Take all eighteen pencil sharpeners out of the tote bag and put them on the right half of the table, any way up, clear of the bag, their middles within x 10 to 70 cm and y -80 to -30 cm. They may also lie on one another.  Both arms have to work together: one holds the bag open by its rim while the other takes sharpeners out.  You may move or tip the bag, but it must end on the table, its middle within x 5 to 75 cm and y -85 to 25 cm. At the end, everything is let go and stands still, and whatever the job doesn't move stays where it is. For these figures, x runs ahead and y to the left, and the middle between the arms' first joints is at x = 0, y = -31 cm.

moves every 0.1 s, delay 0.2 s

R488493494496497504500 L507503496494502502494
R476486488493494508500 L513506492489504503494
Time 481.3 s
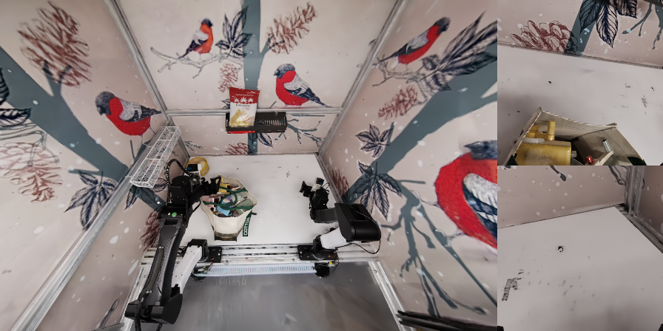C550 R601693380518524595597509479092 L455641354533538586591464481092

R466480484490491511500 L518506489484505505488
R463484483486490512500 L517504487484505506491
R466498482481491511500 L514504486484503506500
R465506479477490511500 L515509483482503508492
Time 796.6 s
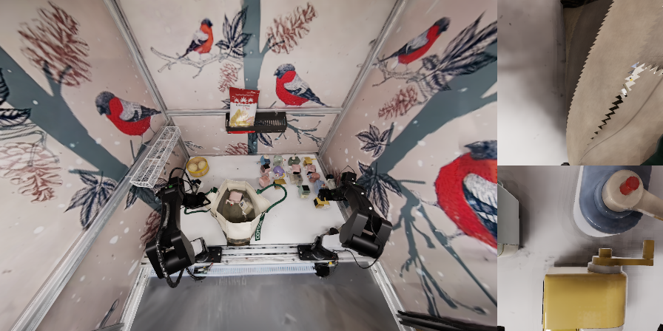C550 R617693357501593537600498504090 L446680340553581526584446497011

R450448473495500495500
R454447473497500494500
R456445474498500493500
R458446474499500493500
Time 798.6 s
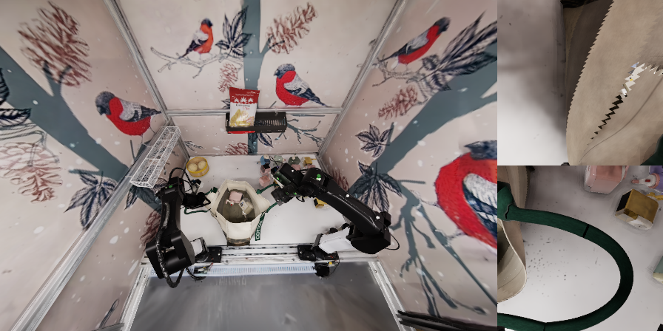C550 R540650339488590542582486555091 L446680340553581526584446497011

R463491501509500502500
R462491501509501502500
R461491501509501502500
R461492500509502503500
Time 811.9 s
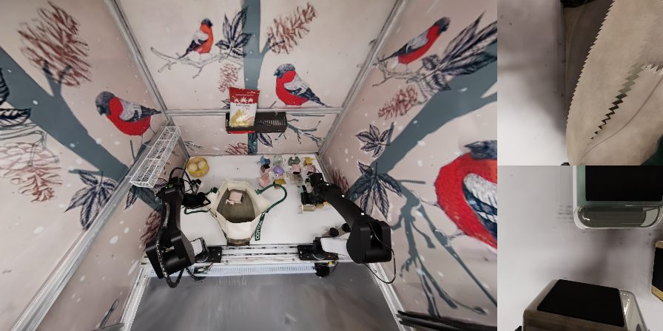C550 R590701351502597524600497501065 L446680340553581526584446497011

R498505523512499501490
R499501522511499501490
R499498521510500501490
R499494519510500501490
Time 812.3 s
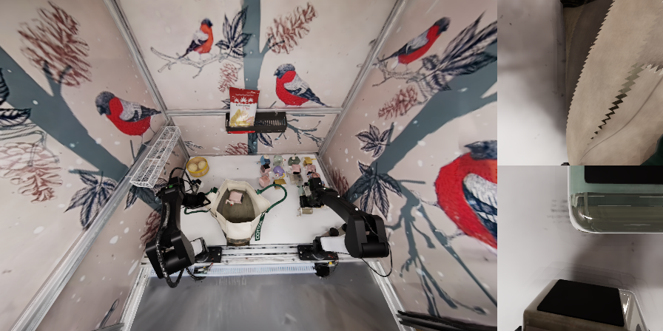C550 R590710351501597525600499502065 L446680340553581526584446497011

R498493517510500501490
R498493516509500501490
R498495515509499501490
R498496515508499501490
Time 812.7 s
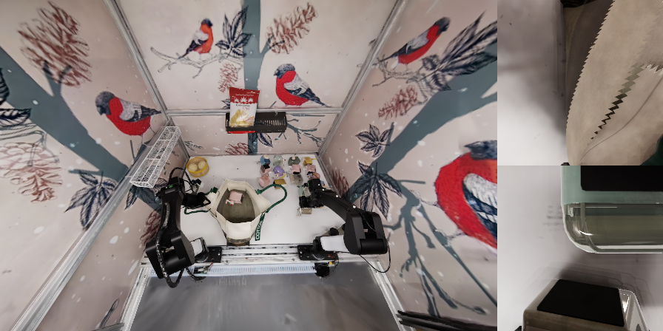C550 R591713352501597526600499502065 L446680340553581526584446497011

R498499515508500500490
R498498514508500500490
R499498514507500500490
R499498512507500500490
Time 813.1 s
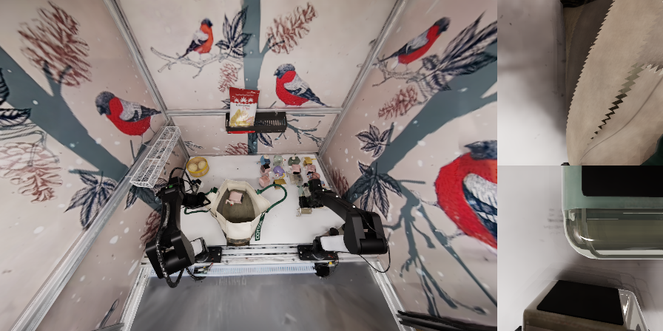C550 R590713352500596527600500502065 L446680340553581526584446497011

R499498512506500500490
R499498511506500500490
R499498510506500500490
R499498510505500500490
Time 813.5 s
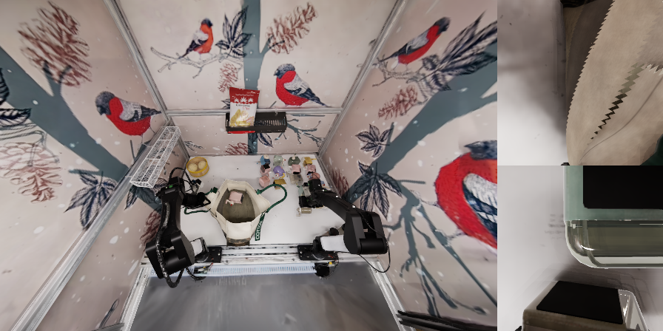C550 R590713353500596528600500502064 L446680340553581526584446497011

R499498510505500500490
R499486505503500500520
R499474500500500500520
R499473500500500500518
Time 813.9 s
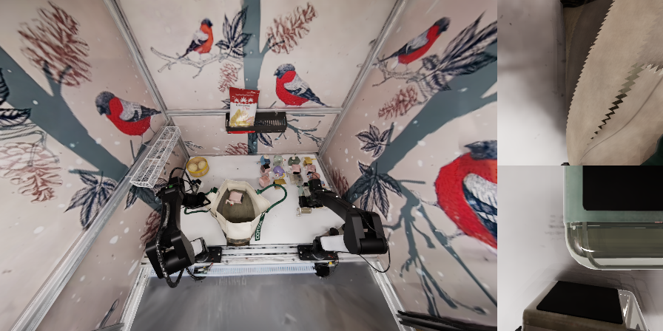C550 R590713353499596529600500502065 L446680340553581526584446497011

R499472505
R499462505505500500500
R499451503505500500500
R495429504508498499500
